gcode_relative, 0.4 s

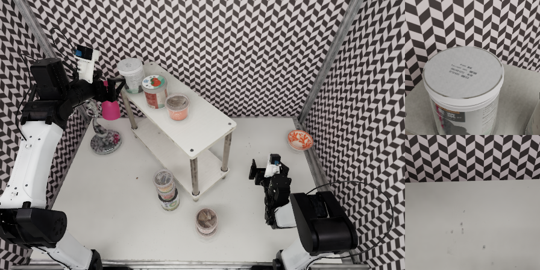R 377 -297 127, 98 -4 -18, -4 -100 0, 90. L 483 244 458, 88 -42 -25, -43 -90 0, 89. Camera -107 -48 883, 64 0 -77, 0 -100 -1

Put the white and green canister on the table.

T2 G91 G1 X1.3 Y-0.5 Z-1.4 A0.1 B-0.2 C0.1 S90.4
